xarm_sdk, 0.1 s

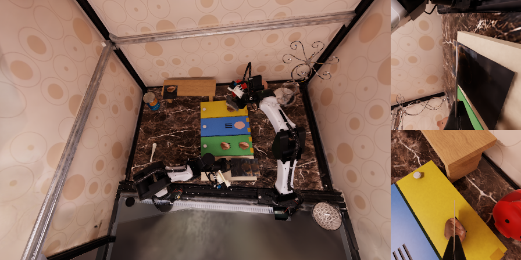R 523 -92 147, 37 57 -73, 81 -58 -3, 2. L 145 -76 93, 9 -92 -38, -5 37 -93, 2. Camera 0 0 962, 37 15 -92, 5 -99 -14
right.set_servo_cartesian([522.6, -92.0, 147.1, -177.3, -42.6, 52.5])
right.set_gripper_position(16)
left.set_servo_cartesian([145.4, -76.0, 92.8, -112.1, -0.7, -174.1])
left.set_gripper_position(17)

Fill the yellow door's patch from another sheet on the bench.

right.set_servo_cartesian([516.8, -94.0, 117.7, -176.0, -38.7, 50.8])
right.set_gripper_position(0)
left.set_servo_cartesian([138.4, -78.4, 83.4, -110.0, -0.2, -176.1])
left.set_gripper_position(0)
